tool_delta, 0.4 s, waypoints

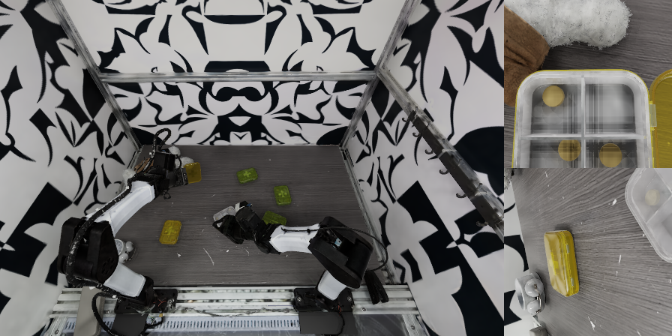R -118 797 344, -78 54 32, 52 84 -14, 51. L -319 738 539, -11 75 65, 98 -3 19, 72. Camera 893, 0 78 62, 100 0 0

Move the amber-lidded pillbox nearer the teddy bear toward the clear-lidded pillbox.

R500500500499500500501 L426578534505489501496
